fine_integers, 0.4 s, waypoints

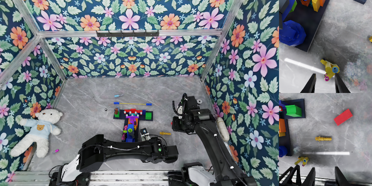R 216 -253 165, 26 19 -95, -6 -98 -21, 33. L 140 -99 66, 46 13 -88, 31 -95 2, 33. Camera -119 -67 883, 62 1 -78, 0 -100 -1
21605,-25328,16544,-29092,1290,-3815,3323,13963,-9912,6578,-29488,-4824,-7514,3278

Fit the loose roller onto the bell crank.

20116,-22323,15044,-29642,3341,-767,3252,14974,-6916,13578,-29690,-5116,-7531,3334
